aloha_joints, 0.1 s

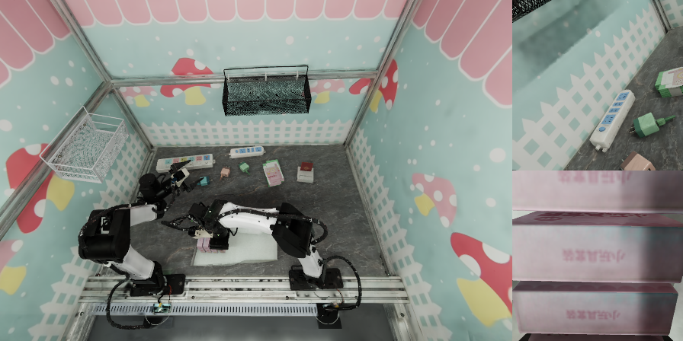R joints 68 111 89 -63 -2 -20, 143 56 81, 1 9 -100, 100 -5 0, 65. L joints -1 93 36 57 49 33, 401 173 202, 65 -76 -1, -64 -55 -53, 82. Camera -152 -93 922, 60 0 -80, -3 -100 -2
[-0.025, 1.625, 0.627, 0.988, 0.848, 0.582, 0.89, 1.182, 1.941, 1.557, -1.094, -0.035, -0.354, 0.70]

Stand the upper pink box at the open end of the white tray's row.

[-0.025, 1.625, 0.627, 0.988, 0.848, 0.582, 0.90, 1.180, 1.934, 1.538, -1.074, -0.038, -0.355, 0.92]
